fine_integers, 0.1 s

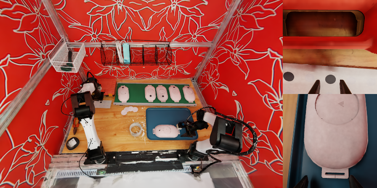R 157 -264 25, 0 57 -82, 100 -1 -1, 58. L 455 390 33, 20 0 -98, 1 -100 0, 30. Camera -150 61 856, 63 -4 -78, -3 -100 2
15695,-26402,2460,-18787,-18609,-5851,5816,45517,39001,3286,-31244,-85,-3203,3045

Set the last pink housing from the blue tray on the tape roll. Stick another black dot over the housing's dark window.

16493,-26233,1888,-19122,-18563,-6060,5818,44852,38845,2066,-31284,-83,-2804,2954
